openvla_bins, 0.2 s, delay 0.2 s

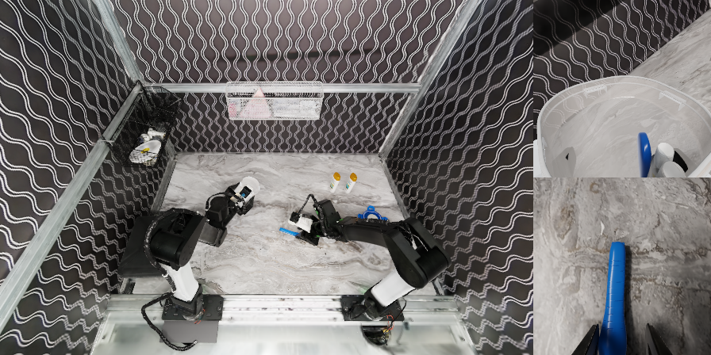R 136 229 923, -57 30 76, 35 -75 56, 36. L -88 57 928, 46 -59 66, 75 65 6, 76. Camera 886, 0 -63 -78

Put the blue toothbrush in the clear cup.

128 128 128 128 128 128 100 128 128 128 128 128 128 190
